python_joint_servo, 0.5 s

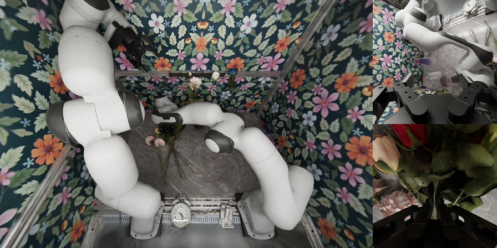R joints 44 58 4 -65 5 109 -16, 464 222 48, -28 -7 -96, 26 -97 0, 6. L joints -19 13 40 -67 -50 50 142, 492 240 604, -31 -64 -70, 0 74 -68, 85. Camera -91 84 916, 61 0 -79, 0 -100 0
right.servo_j([0.766, 1.018, 0.069, -1.131, 0.094, 1.898, -0.284])
right.gripper.move(0.006)
left.servo_j([-0.326, 0.236, 0.703, -1.173, -0.881, 0.880, 2.470])
left.gripper.move(0.085)

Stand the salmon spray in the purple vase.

right.servo_j([0.829, 0.952, 0.060, -1.165, 0.043, 1.930, -0.290])
right.gripper.move(0.000)
